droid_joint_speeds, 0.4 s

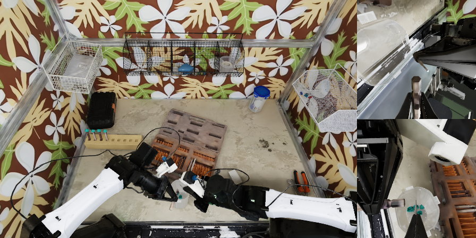R joints 72 66 40 -8 7 3, 128 33 172, 36 75 -56, 91 -42 1, 2. L joints -35 62 49 -57 51 -24, 95 80 182, -30 -75 -59, -20 -56 81, 10. Camera -116 60 885, 63 0 -78, 0 -100 0

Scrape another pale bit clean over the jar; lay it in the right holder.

[0.06, -0.21, -0.01, 0.00, -0.01, 0.00, 1.00, 0.34, 0.91, 0.83, -0.42, -0.24, 0.54, 1.00]
